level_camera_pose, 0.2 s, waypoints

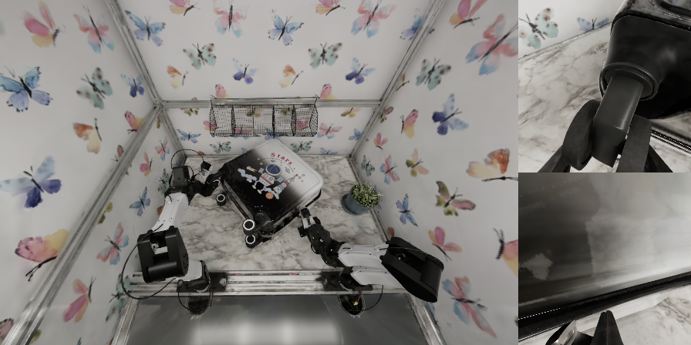R 207 800 377, -22 34 91, 93 -22 30, 0. L -234 708 505, 38 62 68, 87 1 -49, 60. Camera 897, 0 78 63, 100 0 0
R552700344478534591593478530000 L442677376538562568587501451060

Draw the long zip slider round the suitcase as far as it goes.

R552696350459528587586481547000 L441677372526565571594499466024
